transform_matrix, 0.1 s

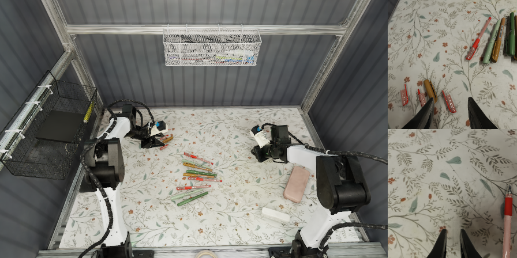R 424 -228 45, 54 31 -78, 48 -88 -2, 19. L 466 202 90, 17 -72 -67, -98 -9 -16, 46. Camera -134 61 877, 64 -1 -77, -2 -100 -1
right matrix: 0.692 0.479 0.539 0.424 0.362 -0.877 0.315 -0.228 0.624 -0.022 -0.781 0.045; gripper: 0.019
left matrix: -0.052 -0.984 0.171 0.466 -0.690 -0.088 -0.718 0.202 0.722 -0.156 -0.674 0.090; gripper: 0.046

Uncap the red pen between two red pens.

right matrix: 0.616 0.584 0.529 0.425 0.444 -0.812 0.380 -0.180 0.651 0.001 -0.759 0.062
left matrix: -0.178 -0.982 0.056 0.446 -0.663 0.077 -0.745 0.185 0.727 -0.170 -0.665 0.092
